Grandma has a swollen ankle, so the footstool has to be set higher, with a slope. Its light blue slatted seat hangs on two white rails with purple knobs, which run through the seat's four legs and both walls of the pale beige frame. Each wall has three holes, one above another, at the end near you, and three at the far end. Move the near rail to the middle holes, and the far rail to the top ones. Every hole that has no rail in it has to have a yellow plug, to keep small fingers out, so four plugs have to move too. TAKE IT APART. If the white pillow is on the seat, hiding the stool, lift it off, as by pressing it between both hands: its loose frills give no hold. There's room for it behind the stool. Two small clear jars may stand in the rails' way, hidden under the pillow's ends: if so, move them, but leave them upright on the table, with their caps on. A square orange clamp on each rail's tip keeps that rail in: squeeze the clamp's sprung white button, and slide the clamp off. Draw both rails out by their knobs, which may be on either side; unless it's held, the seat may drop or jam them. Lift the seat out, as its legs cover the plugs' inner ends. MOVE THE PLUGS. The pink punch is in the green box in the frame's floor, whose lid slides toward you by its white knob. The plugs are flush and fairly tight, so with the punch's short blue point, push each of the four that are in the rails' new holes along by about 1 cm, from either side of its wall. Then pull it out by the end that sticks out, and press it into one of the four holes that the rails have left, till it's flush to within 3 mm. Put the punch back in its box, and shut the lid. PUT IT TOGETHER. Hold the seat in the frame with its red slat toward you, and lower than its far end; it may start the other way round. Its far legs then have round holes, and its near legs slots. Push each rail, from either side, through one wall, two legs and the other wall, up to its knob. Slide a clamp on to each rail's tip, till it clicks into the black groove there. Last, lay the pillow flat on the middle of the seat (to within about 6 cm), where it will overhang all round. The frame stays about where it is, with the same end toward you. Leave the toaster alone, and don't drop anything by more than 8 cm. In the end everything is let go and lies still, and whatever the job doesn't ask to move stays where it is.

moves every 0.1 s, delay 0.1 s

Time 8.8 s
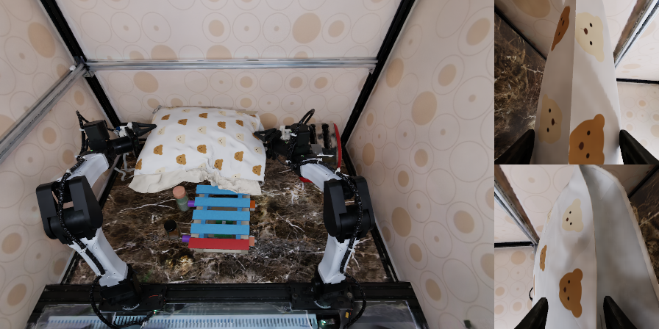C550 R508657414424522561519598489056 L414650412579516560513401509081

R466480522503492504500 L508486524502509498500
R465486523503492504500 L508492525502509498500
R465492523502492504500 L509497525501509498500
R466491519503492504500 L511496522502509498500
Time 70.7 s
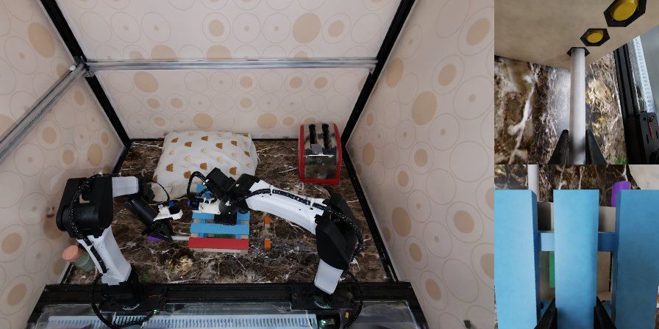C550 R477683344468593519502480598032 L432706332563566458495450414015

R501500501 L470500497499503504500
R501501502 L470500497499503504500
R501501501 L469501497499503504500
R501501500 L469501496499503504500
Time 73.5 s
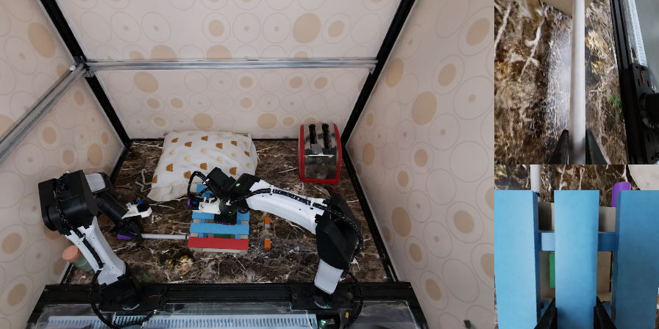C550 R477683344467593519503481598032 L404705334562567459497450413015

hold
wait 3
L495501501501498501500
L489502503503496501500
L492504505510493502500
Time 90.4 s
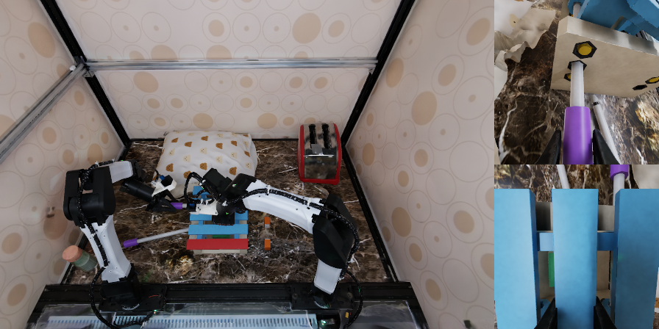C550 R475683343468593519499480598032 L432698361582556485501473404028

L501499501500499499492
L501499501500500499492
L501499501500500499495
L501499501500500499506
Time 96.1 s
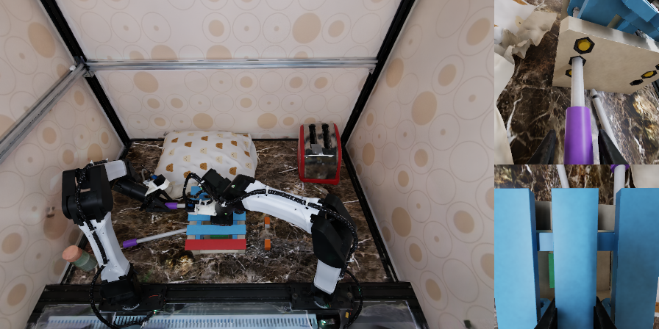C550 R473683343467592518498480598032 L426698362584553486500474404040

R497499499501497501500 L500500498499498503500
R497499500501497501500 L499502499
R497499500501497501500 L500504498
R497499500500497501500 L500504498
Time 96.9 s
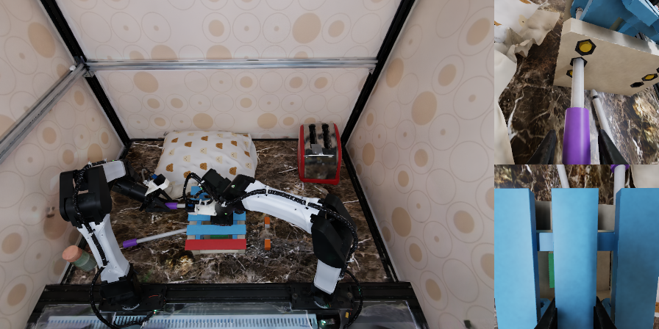C550 R473683343467592518498480598032 L426697361583554488503473404040

R497499499
R497499499
R497499499
R497499500
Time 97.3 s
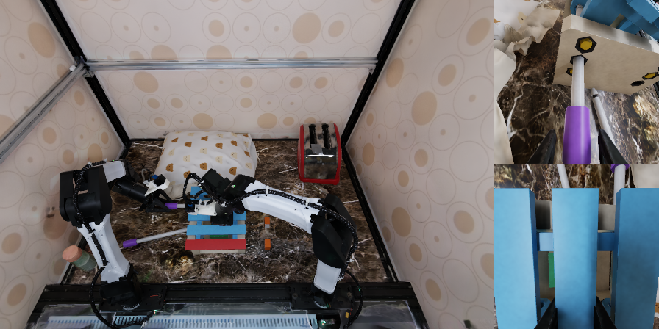C550 R473683343467592519498480598032 L426698361583555487503473404040

R497499500 L500500500500500500495
R497499500 L500500500500500500495
R498499499 L500500500500500500492
R498500499 L500500500500500500492
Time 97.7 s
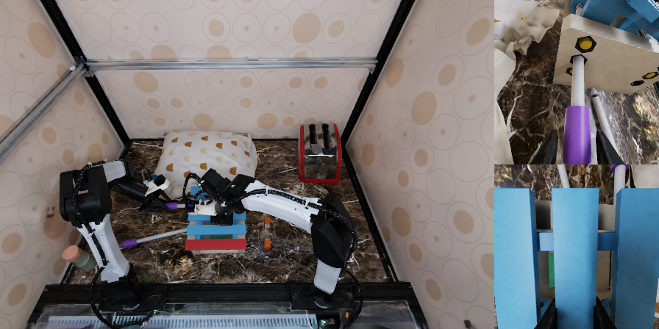C550 R473683343467593518497480598032 L426698361582555487503473404035

L500500500500500500492
L500500500500500500492
L500500500500500500492
L500500500500500500492
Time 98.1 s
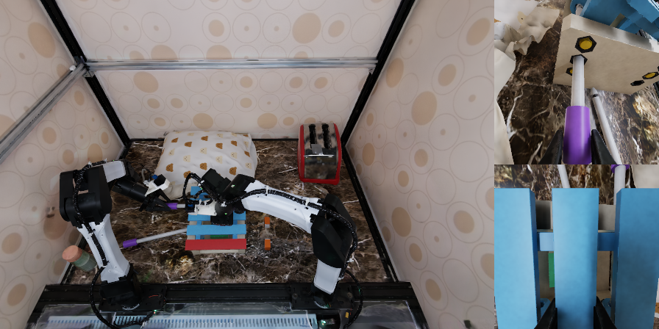C550 R473683343467593518497480598032 L426698361582555487503473404026

L500500500500500500495
L500500500500500500495
R503500499500499499500 L496502498501501501506
R507501500 L491504497501502502500
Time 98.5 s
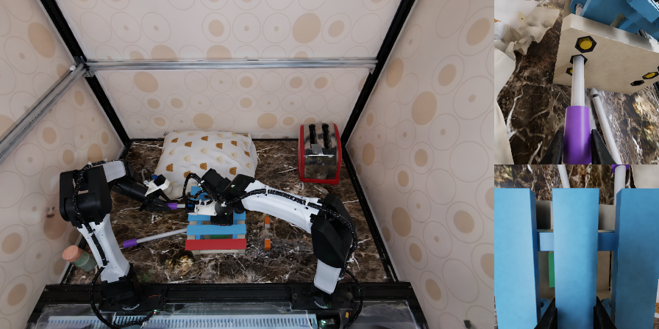C550 R473683343467593518497480598032 L426698361582555487503473404025

R507502500500500498500 L489505497501502503500
R508504500 L487506497501502503500
R508504499 L485505497501502503500
R508504498 L483505497500502503500
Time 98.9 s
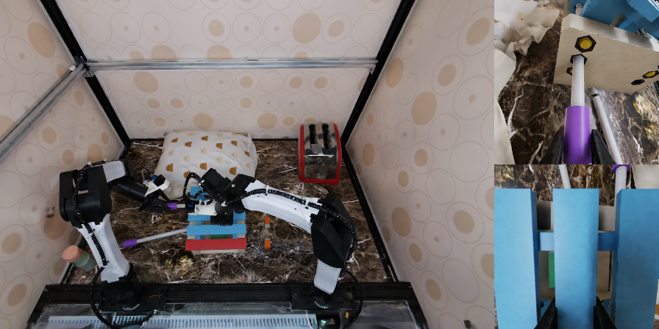C550 R473683343466592518496480598032 L426698361582555487503474404025

R508503499 L482505497500501503500
R509502499500502497500 L481505499500501503500
R509503500500503497500 L480506500501501503500
R509504501500503498500 L479506501502502503500
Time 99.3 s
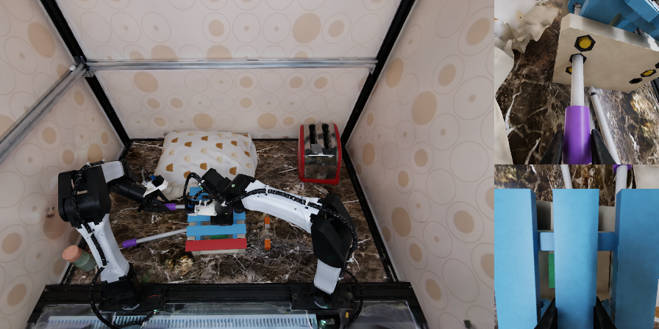C550 R473683343466592517494480598032 L425697360582555487503473404025

R508503501500504498500 L479506501501501503500
R508504500500504498500 L482507501
R508502500500504498500 L485506501
R507501501500504498500 L487505502500501501500
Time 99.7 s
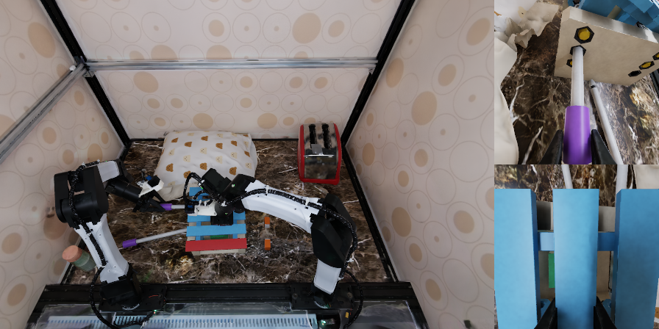C550 R473683343466592517494480598032 L421697360582556488503474403025

R506501501500503499500 L489504502499501500500
R503501501500503500500 L490503503499500499500
R503500501500503500500 L491503502
R504501501500503500500 L493502502
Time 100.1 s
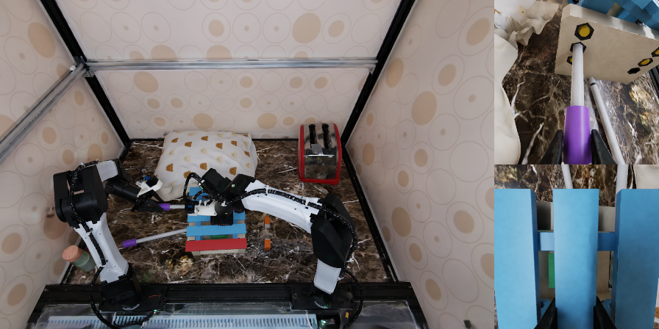C550 R473683343466592517494480598032 L419697360582556487503474403025

R504501501500503500500 L494502502
R504501501500503500500 L495502502
R504501501500503500500 L495502502
R504501501500503500500 L495502502
R504501501500503500500 L496502502
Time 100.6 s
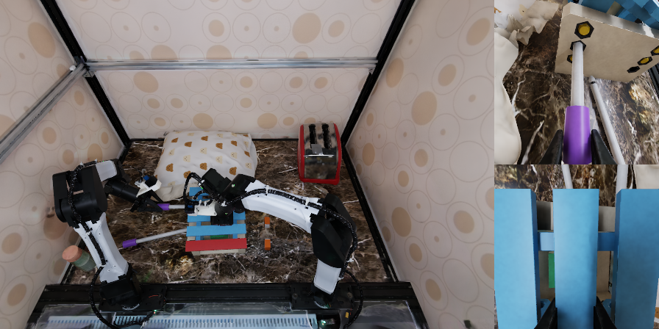C550 R473683343466592517494480598032 L419697360582556487503474404025

R504501501500503500500 L497502502
R504501501 L498502502
R504501501 L499501502
R504500501 L499501502
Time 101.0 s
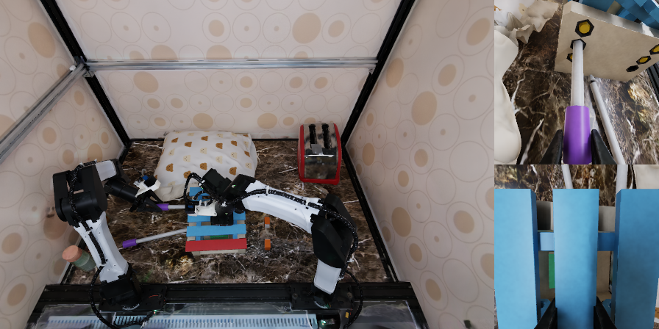C550 R473683343465592517494480598032 L418698360582555486502473404025

R503500501 L499501502
R503500501 L499501502
R503500500 L499501502
R503500500 L499501502
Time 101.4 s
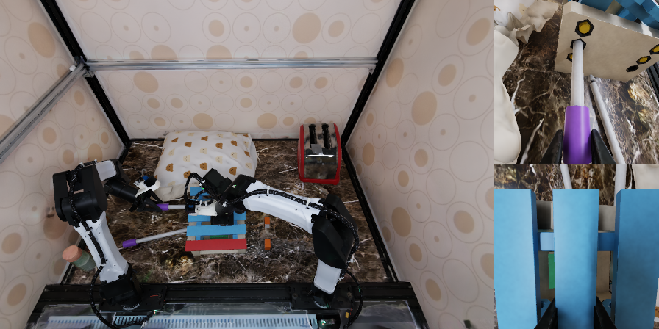C550 R473683343465592517495480598032 L418698360582555486502473404025

R502500500 L499501502
L499501502
L499501502
L499501502
R500499500501500499500 L499501502501500500517
R500499499501499499500 L499501502501500500517
L500500500500500500512
L505499496
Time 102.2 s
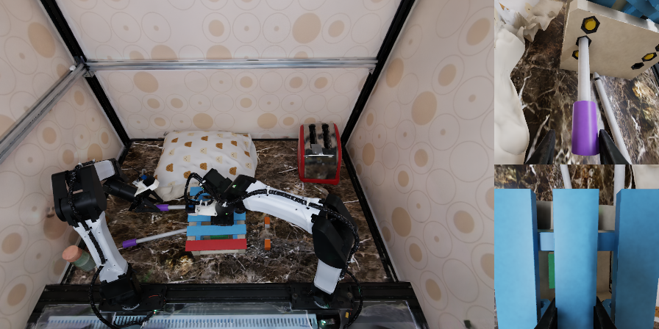C550 R473683343465592517495480598032 L416698362582556489504475403041

L506499495
L505499495
L512499495499501503500
L520500495500502506500
L528499495502502510500
L528495498505502513500
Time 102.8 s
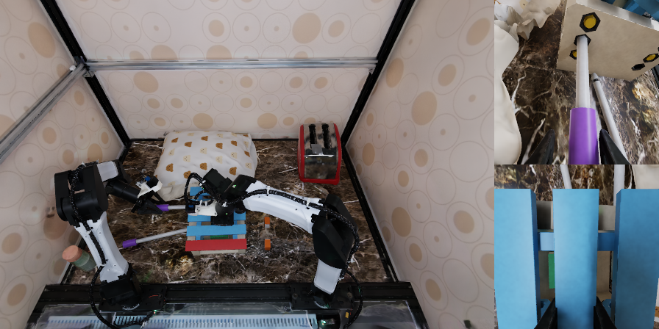C550 R473683343465592517495480598032 L420700360580558486503473404042

L518493501506500511500
L514495503505499510500
L512499502503499509500
L513499500503499508500
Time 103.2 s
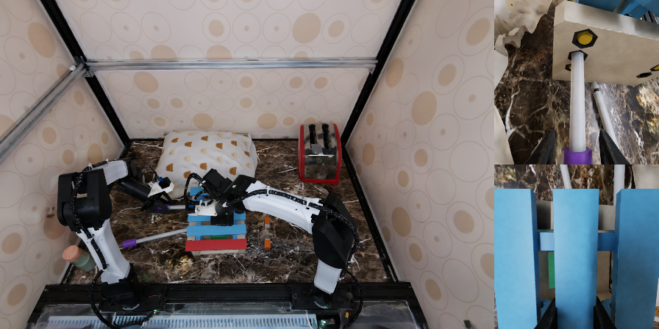C550 R473683343465592517495480598032 L427699360574566487503477403042

L513497500503500508500
L511495501504499507500
L509496501504499506500
L508496500504499506500
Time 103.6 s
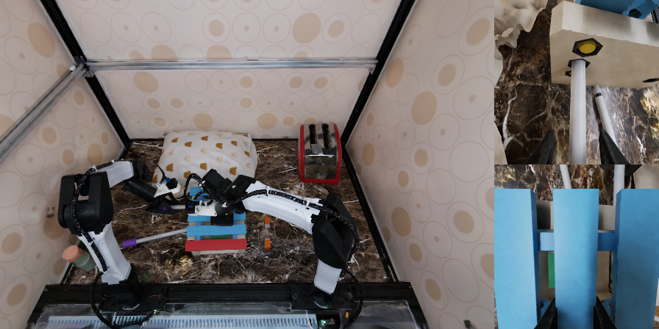C550 R473683343465592518495479598032 L431699360569571487504478402042

L508496500504500505500
L507495501504500505500
L505495501503500503500
L502495500503499502500
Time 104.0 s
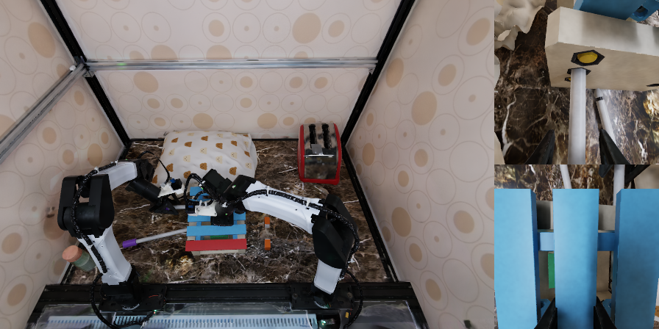C550 R473683343465592518495479598032 L433700360566574488504480402042

L501495500
L501495499
L501494500503500501500
L501494500503501501500
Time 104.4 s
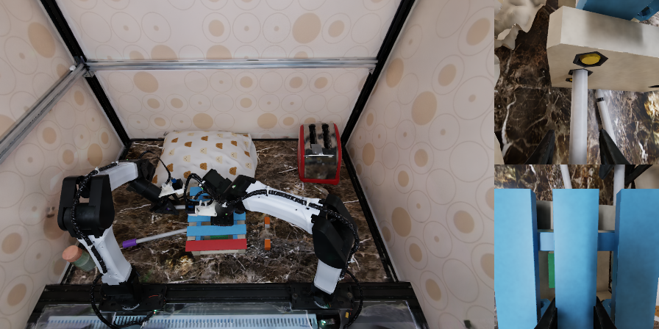C550 R473683342465592518495479598032 L434700360565575488506480402042

L501494500
L501497499
hold
hold
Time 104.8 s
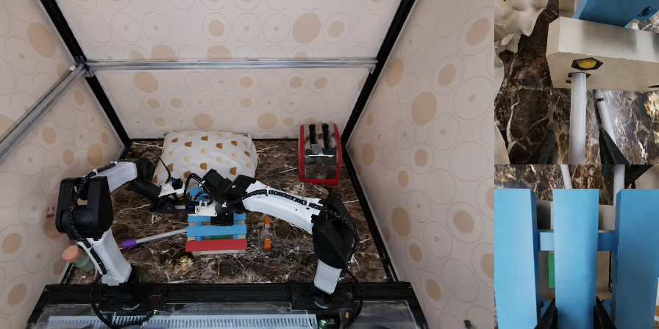C550 R473683342466592518495479598032 L434698360564576490505482402042

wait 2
L500500500500500500495
L500500500500500500495
L500500500500500500492
L500500500500500500492
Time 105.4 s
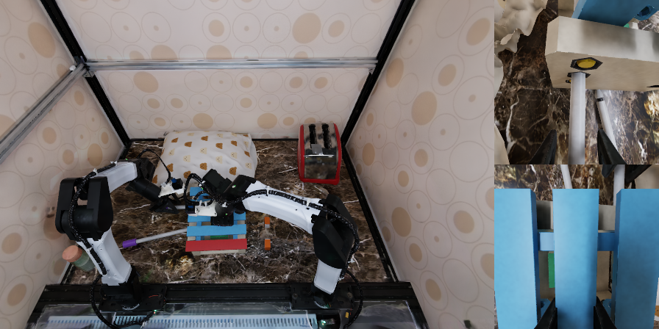C550 R473683342466592518495479598032 L434698360564576490505482402037

L500500500500500500492
L500500500500500500492
L500500500500500500492
L500500500500500500492
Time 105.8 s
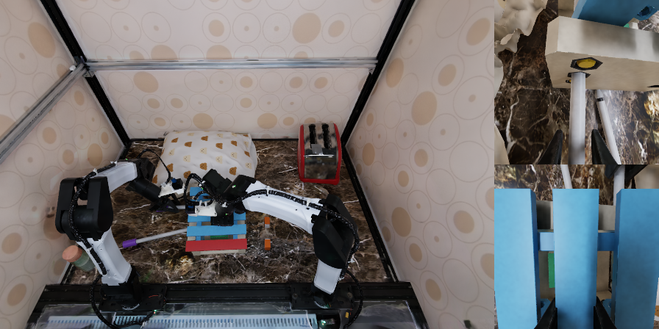C550 R473683342466592518495479598032 L434698360564576490505482402025

L500500500500500500492
L500500500500500500492
L500500500500500500493
L500500500500500500494
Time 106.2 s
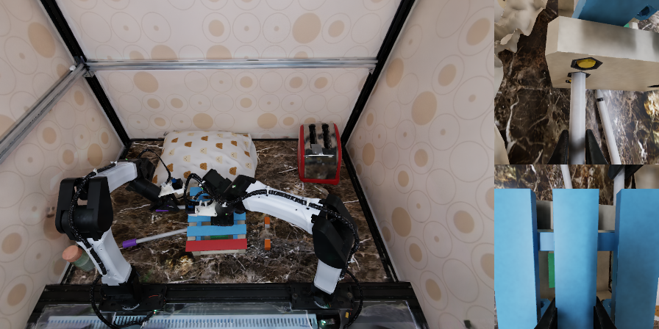C550 R473683342466592518494479598032 L434698360564576490505482402015

L500500500500500500495
L500500500500500500495
R502500501 L495501499500500501506
R504500501499500499500 L489502497499501502500
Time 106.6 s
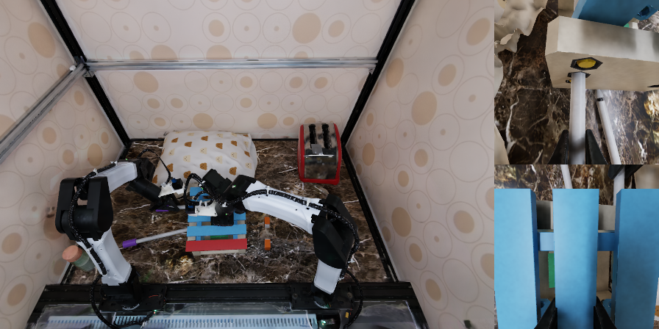C550 R473683342466592518494479598032 L434698360564576490505482402014

R505502501 L486503497
R506504502 L484503497499501503500
R505504501 L481503497
R505504499 L478503497
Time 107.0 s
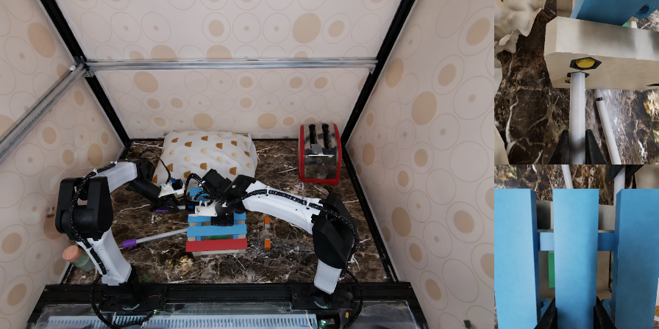C550 R473683342466592517494479598032 L434698360564576489504482402015

R506503500 L476503497499501503500
R506501502 L475503499499500503500
R507503504500503498500 L473504501501501503500
R507504505500504498500 L472504503502501503500
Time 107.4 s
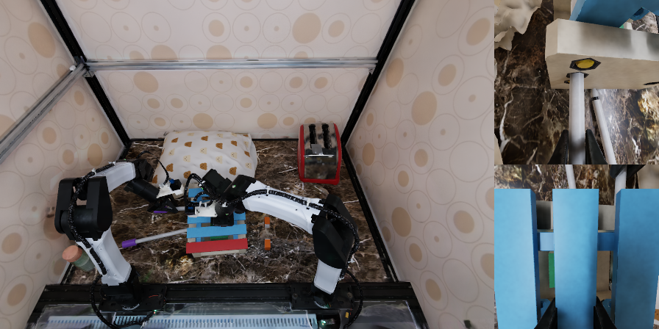C550 R473683342465592516491480598032 L433698358565575487504479402015

R507504505500504498500 L472504504503501504500
R507504504500505498500 L471503505503501504500
R506503503500505499500 L469503506504502504500
R504502504500505499500 L469502507504502503500
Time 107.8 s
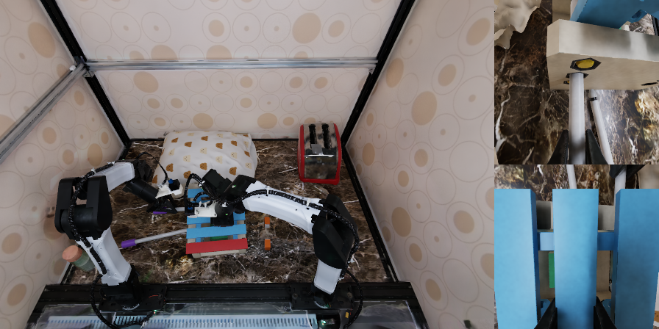C550 R473683341464592516490480597032 L432698357567573486505477403015

R503501505500505500500 L469501508505502503500
R505501505500505500500 L470501509506502503500
R506501506500505499500 L472501509507502504500
R507501506500505499500 L473501509507502504500
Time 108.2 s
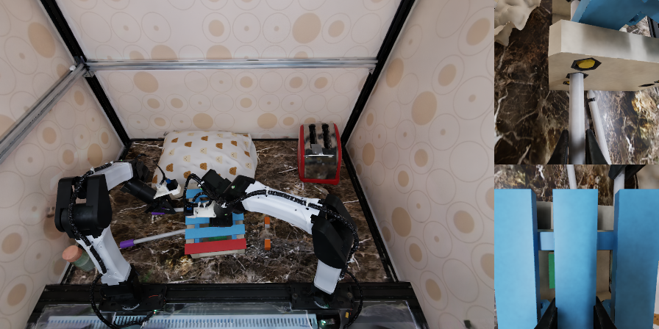C550 R471683341463592515490480597032 L431698357568572485506475403015

R508501506500506498500 L474501510508503504500
R508501506500506498500 L474501510508503504500
R508501506500506498500 L474501510508503504500
R508501506500506498500 L474501510508503504500
R508501506500506498500 L474501510508503504500
R508501506500506498500 L474501510508503504500
R508501506500506498500 L474501510508503505500
R508502506500506498500 L474501510508503505500
R508501506500506498500 L474501510508503504500
R508501506500506498500 L474501510508503504500
R500500500500500500500 L500500500500500500500
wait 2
L497501500
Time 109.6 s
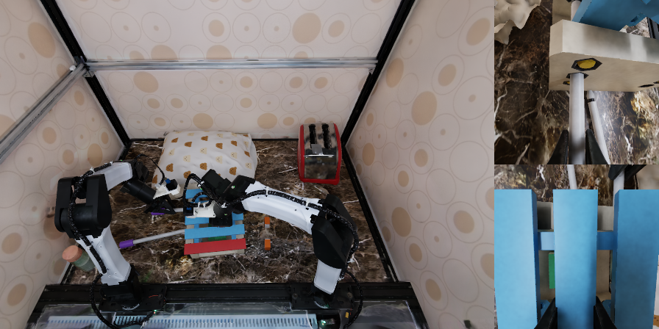C550 R471683341463592515489480597032 L431698357568572485506474404015

L497501500
R500500501500500500514 L498501500501501500522
R500500500500500500509 L498501500501501500522
R498501501500501501505 L498500500501500500514
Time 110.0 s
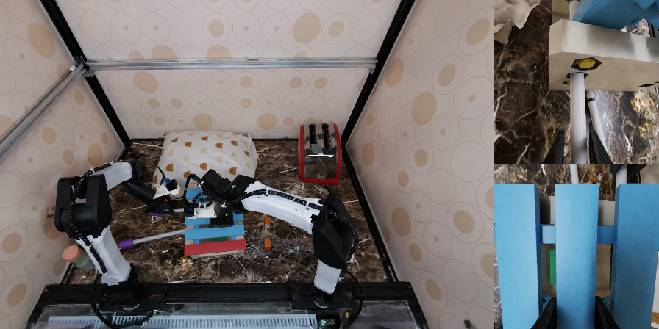C550 R472683341465592515488480597036 L431698356568572485506474404022

R492504502499502503500
R491507502499502503500
R491507502499501503500
R492507502499501503500
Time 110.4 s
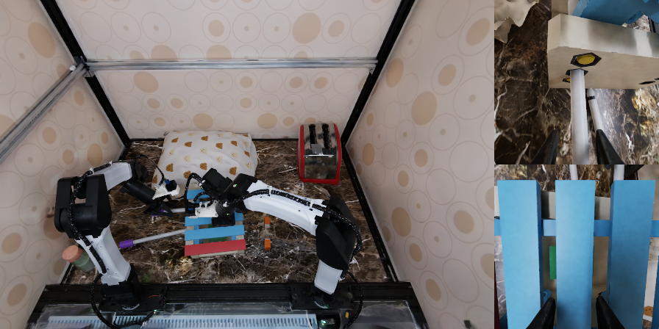C550 R474681341465592516488478597042 L430698356568572485505475403036

R495508500
R497509499
R498508499
R499506499
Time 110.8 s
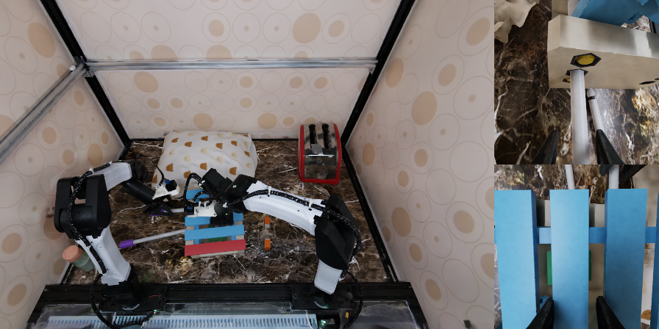C550 R472681341463591517489478597042 L430698356568572486505476403036

R501503499
R501501499
R502501499
R502501499
hold
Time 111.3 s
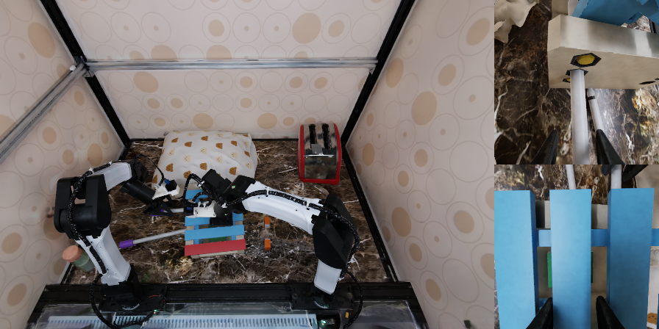C550 R472683341463591516490479597042 L430698356568572486506476403036

hold
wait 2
R499501499501500499500 L502500500504498502495
R497502499503500498500 L504501499508496505495
R497502499503500498500 L504500500507497505500
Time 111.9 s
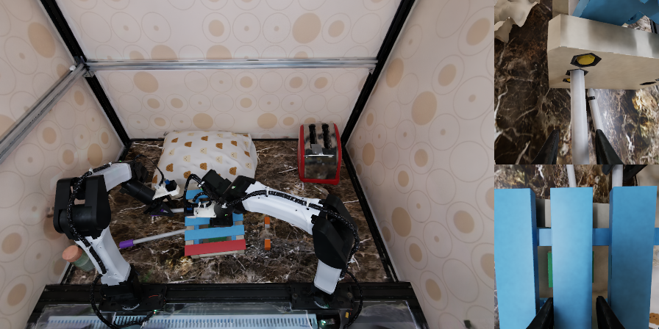C550 R472683341463592516490479597041 L430698356568573487507476403033

R498502500503501498500 L502500504506498504500
R498502500 L500503507503500503500
R498501500 L500506503
R498501500 L500505501
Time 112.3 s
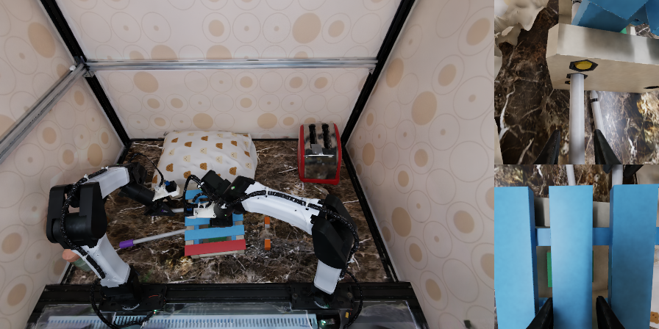C550 R472683341464592517490478597041 L431697356567574494511482402032

R498501500 L500505500
R498501500 L500505500
L499504499
L499504499
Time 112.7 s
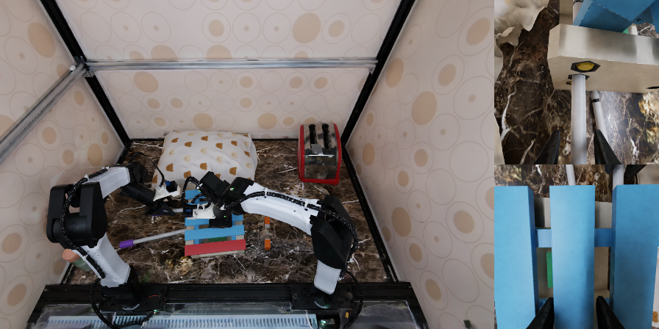C550 R472684341465592518490477597041 L431697356566575494511483402032

L499503499
L499503500
L500502500
hold
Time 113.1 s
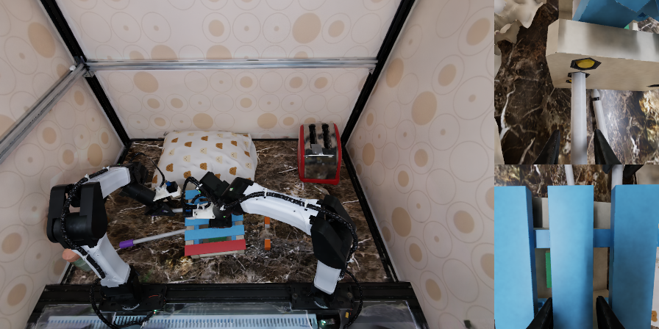C550 R471684341465592519490476597041 L431698356565576494511483402032

hold
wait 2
L500499500500500500495
L500499500500500500495
L500499500500500500495
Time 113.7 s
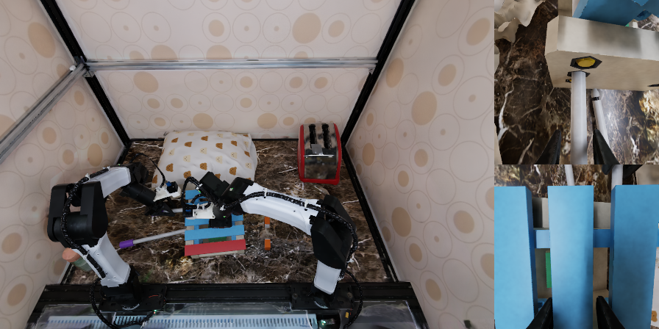C550 R471684341465592519490476597041 L431698356565576493510482402028

L500499500500500500495
L500499500500500500495
L500499500500500500495
L500499500500500500495
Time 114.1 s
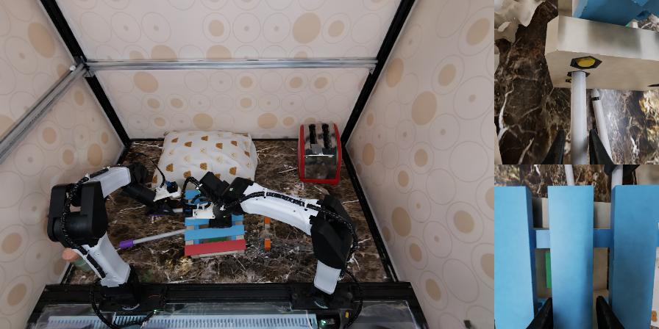C550 R471684341465592519490476597041 L431698356565576493510482402021

L500499500500500500495
L500500501500500500495
L500499501500500500495
L500500501500500500495
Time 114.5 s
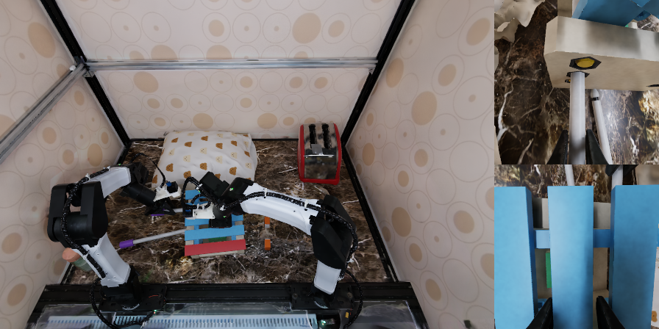C550 R471684341465592519490476597041 L431698356565576493510482402015

L500500501500500500495
L499500501500500500495
L498500500500500500509
L496500498
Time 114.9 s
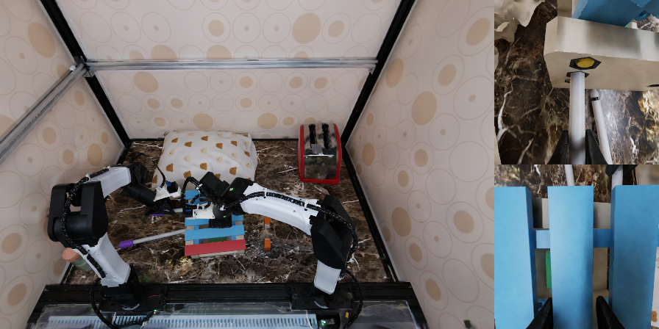C550 R471684341465592519490476597041 L431698356565576493510482402015

L495500498
L494500498
L492500498
L490500497
L489500497
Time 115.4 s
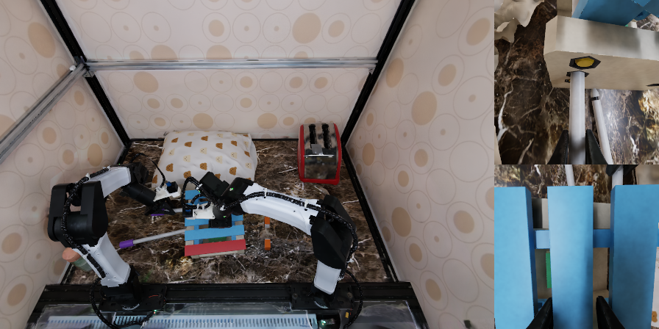C550 R471684341465592519490477597041 L431698356565576493510482402015

L488499497
L489499497
L489499497
L490499498
